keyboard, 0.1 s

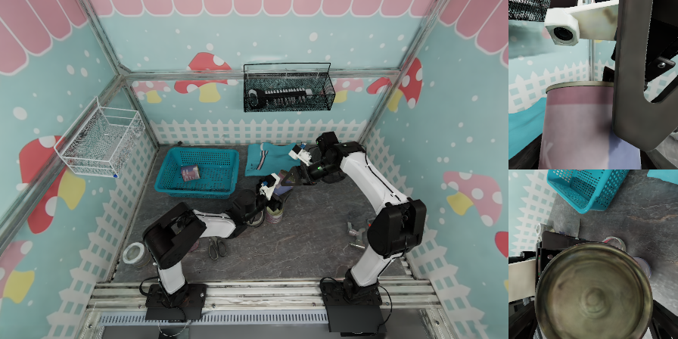R 139 644 444, -75 66 -1, 57 67 47, 92. L 111 671 450, 77 0 64, 64 0 -77, 74. Camera 881, 1 79 62, 100 -1 0

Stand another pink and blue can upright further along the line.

R> a4 f3 L> x41
